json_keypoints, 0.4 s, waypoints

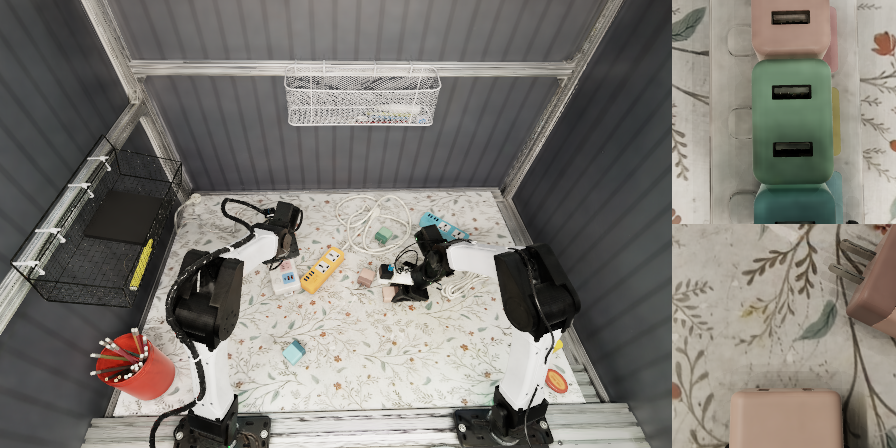R 331 -115 22, -1 57 -82, 100 1 0, 40. L 453 217 65, 48 15 -87, 28 -96 -2, 46. Camera -114 66 874, 64 -2 -77, -3 -100 0
{"right": {"points": [332.2, -183.4, 120.3, 301.5, -115.3, 21.8, 361.1, -114.8, 21.6]}, "left": {"points": [395.5, 199.0, 168.5, 461.6, 185.6, 64.0, 443.5, 248.6, 65.0]}}

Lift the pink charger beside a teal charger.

{"right": {"points": [332.5, -179.4, 161.5, 321.7, -108.6, 64.7, 341.7, -108.6, 64.5]}, "left": {"points": [383.6, 195.0, 190.5, 452.3, 181.6, 87.7, 433.9, 244.7, 88.1]}}
